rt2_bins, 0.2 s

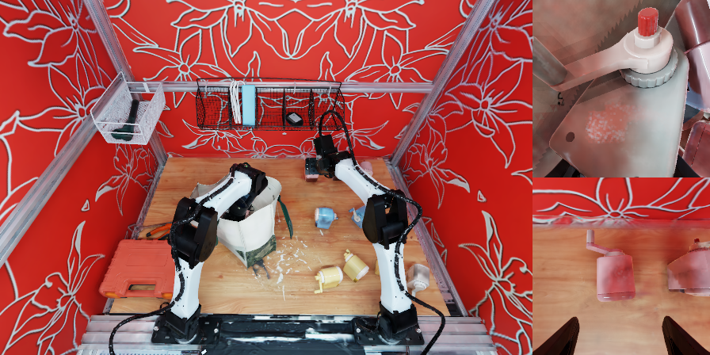R 574 -151 126, 63 0 -78, 0 -100 0, 75. L 312 201 109, -10 42 -90, 98 -12 -17, 63. Camera -135 67 880, 65 0 -76, 0 -100 0

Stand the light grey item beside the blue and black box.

0 125 130 131 132 128 128 9 130 125 133 123 123 127 191
